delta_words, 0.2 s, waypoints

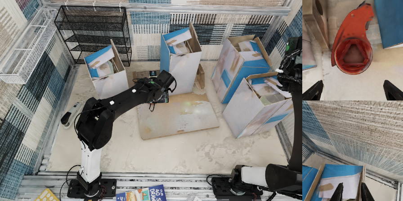R 502 469 399, 77 52 38, 38 10 -92, 26. L -5 749 532, -6 85 52, 100 3 6, 92. Camera 861, -2 83 56, 100 2 0

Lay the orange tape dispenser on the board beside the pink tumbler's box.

R right 0 open 1 L right 6 up 21 near 17 tipaway 1 tipright 2 open 1
